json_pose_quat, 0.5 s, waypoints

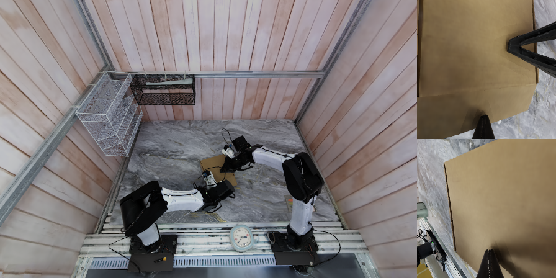R 328 -11 64, -2 67 -74, 22 -72 -66, 0. L 235 1 51, 62 -28 -74, 26 -81 52, 0. Camera -121 61 878, 64 0 -77, -1 -100 -1
{"right": {"position": [0.328, -0.011, 0.064], "rotation": [0.357, -0.927, -0.107, -0.028], "gripper": 0.000}, "left": {"position": [0.235, 0.001, 0.051], "rotation": [0.220, 0.907, 0.215, 0.288], "gripper": 0.000}}

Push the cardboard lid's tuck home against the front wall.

{"right": {"position": [0.327, -0.012, 0.061], "rotation": [0.346, -0.932, -0.104, -0.021]}, "left": {"position": [0.238, 0.000, 0.047], "rotation": [0.217, 0.908, 0.215, 0.287]}}
